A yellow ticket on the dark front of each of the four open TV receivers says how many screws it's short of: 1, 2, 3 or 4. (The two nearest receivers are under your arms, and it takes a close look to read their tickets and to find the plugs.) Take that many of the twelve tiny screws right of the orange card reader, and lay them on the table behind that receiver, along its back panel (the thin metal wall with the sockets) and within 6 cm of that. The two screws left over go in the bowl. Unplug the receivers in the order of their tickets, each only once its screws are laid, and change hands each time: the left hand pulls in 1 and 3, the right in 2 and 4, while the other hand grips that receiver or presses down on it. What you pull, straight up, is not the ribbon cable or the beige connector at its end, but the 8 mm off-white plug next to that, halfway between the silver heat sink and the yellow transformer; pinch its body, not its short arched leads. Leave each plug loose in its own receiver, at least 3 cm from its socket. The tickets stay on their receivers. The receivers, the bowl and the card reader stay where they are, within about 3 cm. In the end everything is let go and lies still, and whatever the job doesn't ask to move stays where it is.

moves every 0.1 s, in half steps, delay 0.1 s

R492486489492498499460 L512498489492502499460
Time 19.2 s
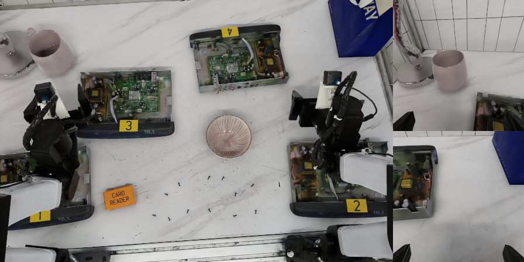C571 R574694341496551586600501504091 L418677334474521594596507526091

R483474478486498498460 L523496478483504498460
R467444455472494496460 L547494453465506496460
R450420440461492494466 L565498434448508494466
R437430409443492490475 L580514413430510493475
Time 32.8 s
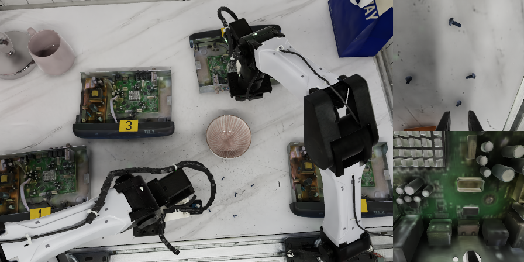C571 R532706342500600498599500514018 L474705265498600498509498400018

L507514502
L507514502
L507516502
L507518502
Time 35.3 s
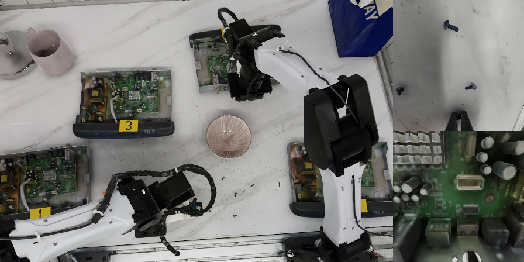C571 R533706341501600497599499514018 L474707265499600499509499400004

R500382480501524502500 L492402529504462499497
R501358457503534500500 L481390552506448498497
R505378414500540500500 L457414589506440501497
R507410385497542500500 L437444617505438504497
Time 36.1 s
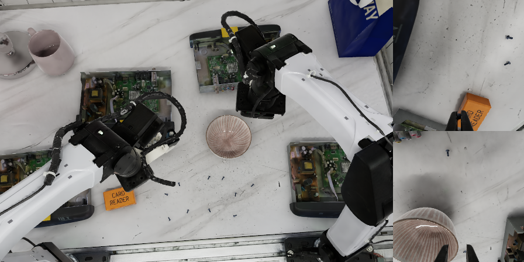C571 R534683314501600496599499486018 L463689295501600507561505421004

R500502370504542502500 L451496659512454499497
R499506368507544502500 L452496660513454498497
R498532390504546502500 L453498657513454498497
R497554410503548500500 L450500654510452497497
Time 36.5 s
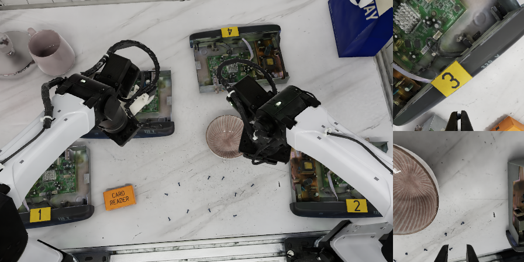C571 R535684290500600498596499472018 L454688320500599512579508439004

R496580448503546500500 L450502644510454497497
R492592473504544502500 L452502636508454497497
R488578497507536502500 L453504615504458499497
R483562510508528504500 L456506605502460499497
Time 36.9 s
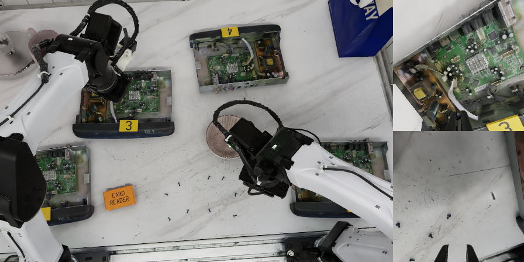C571 R537697281501600497589497455018 L447688344498598519591510459004

R482542516506518505500 L456512595500460500497
R487530512504512502500 L453516595500462500497
R492518509503508500500 L457526582500462500497
R496512505502506499500 L457534569497462500497
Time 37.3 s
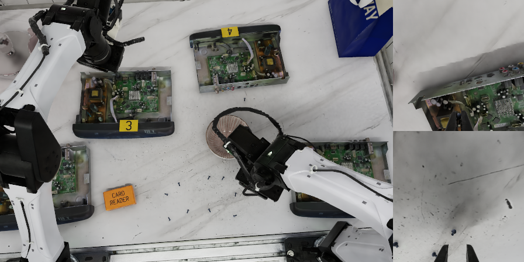C571 R535702282498600500586502449018 L441688361496597524597510476004

R501510502 L466544548497464500497
R503510500499504496500 L473550535497466500497
R504508499498502494500 L478566517498466501497
R504508499498502494500 L484576515501464502497
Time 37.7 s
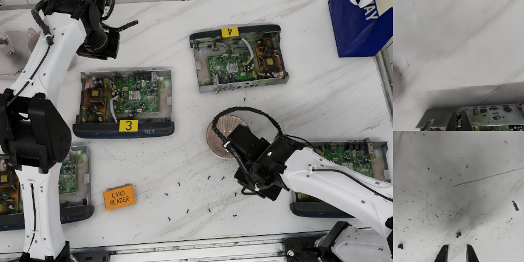C571 R534702283497600500585502448018 L438693367493597522599509491004

R504506499 L484574512501472502497
L487570512501480502497
L490558513501488502497
L491550512501492502497
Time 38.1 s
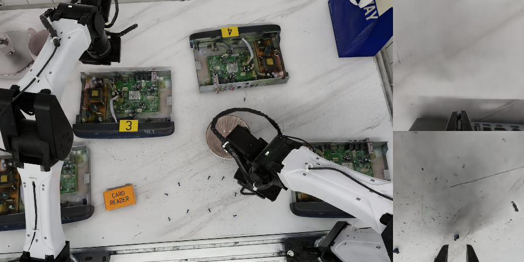C571 R535703282499600499585501447018 L437701367491597522600509501004

L492540509
L490538507
L492534506
L491530504
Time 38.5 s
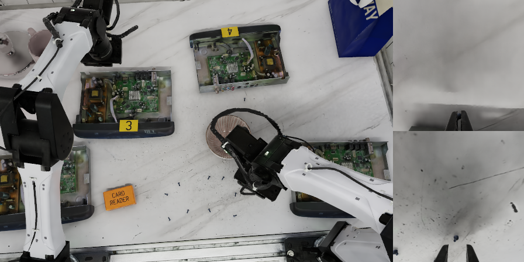C571 R535703283500600500585500447018 L437702368491597523600508503004

L491530504
L491530502
L490530503
L491526502
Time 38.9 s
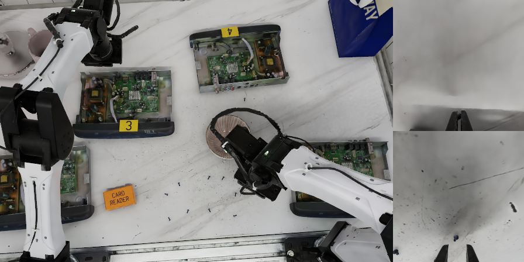C571 R535703283500600500585500447018 L437704368491597522600509503004

L492514503
L494500505
L496492505
L498492504
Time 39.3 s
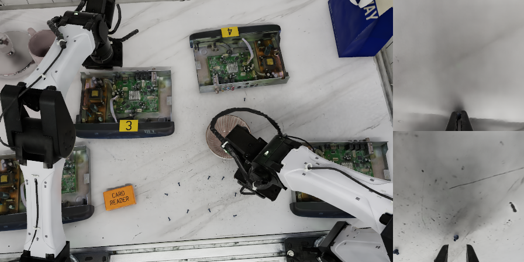C571 R535703283500600500585500447018 L436707368490597521599510504004

L501492502
L502492503
L501492502
L501492502
L501492502
L501494502
L501492502
L501494502
L501494502
L501494502
L501494502
L501494502
L501494502
L501496502
L502496499
hold
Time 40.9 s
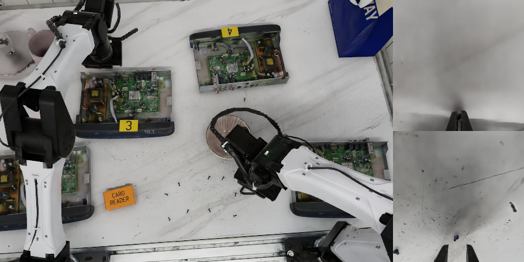C571 R535703283500600500585500447018 L436707369490597522599510504004

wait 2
R497508500 L500500497500502500515
R497514500 L500500497500502500515
R497518500 L500500497500502500512
R497520502
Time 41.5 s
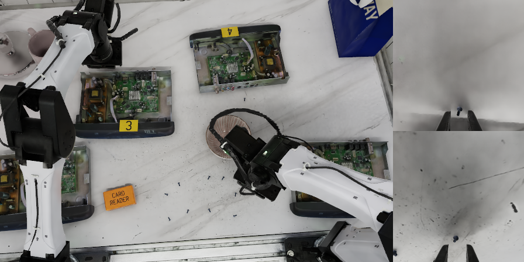C571 R535704283500600499585499448018 L436707368490597521599510504017

R500522500
R502522499 L501496502
R505522496
R505516496
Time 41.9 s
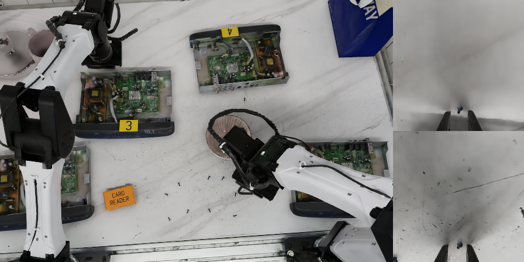C571 R534706283500600500585500448018 L436706368490597522599510504017

R505514496
R505510496
R506510495
R506510495
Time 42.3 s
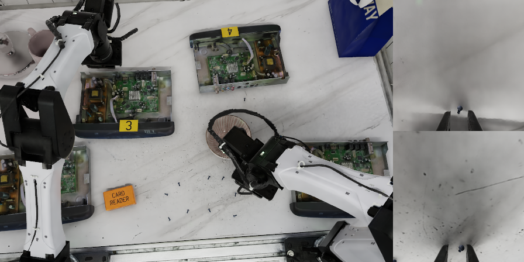C571 R534706283499600500585500448018 L436706368490597522599510504017

R506510495
R505508496
R503504498
hold
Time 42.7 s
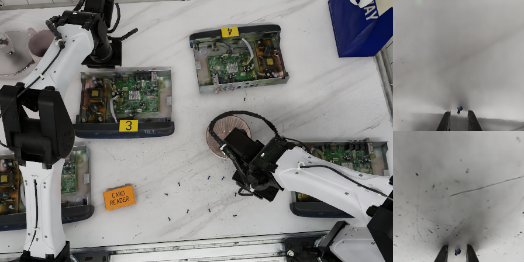C571 R535707283500600500585500448018 L436706368490597522599510504017

R500502500500502500482
R500502500498502501482
R503502498498500501495
R503502498
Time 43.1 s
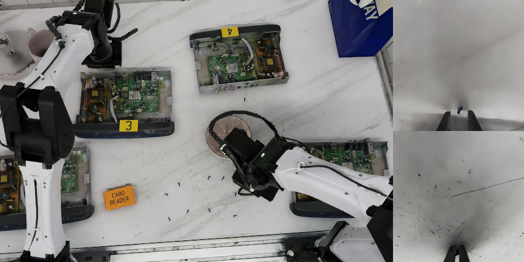C571 R534707283499600500585501447004 L436706368490597522599510504017

R502502496
R502502496
R502502496
R502502496
R502502496
R502502496
R501502494
R501502494
R502502496
R502502496
R502494496 L500490500
R502486496 L501480502
R502456496499494498497 L503450498500498497500
R502426496499488498497 L504420499501496494500
R495386514500478500497 L514404475498494491500
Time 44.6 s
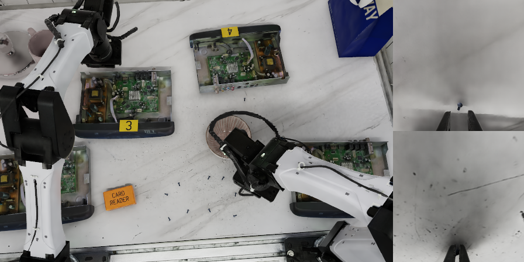C571 R535705282501600499585498448004 L436703368491597522600509503017

R492362533501468502497 L525400449497490490500
R494378562500462500497 L536424408491488492500
R501404582496458495497 L547452385490488493500
R504446602494456492497 L558484380488488494500
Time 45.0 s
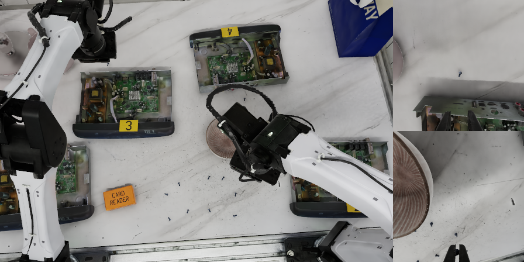C571 R531686293496600503591504460004 L439689358493598520600506508018

R498476614491454492497 L559498391492488493500
R494490622494456495497 L558502400496486495500
R488490624498458497497 L557500395498484494500
R485488621500458500497 L562496389500484493500
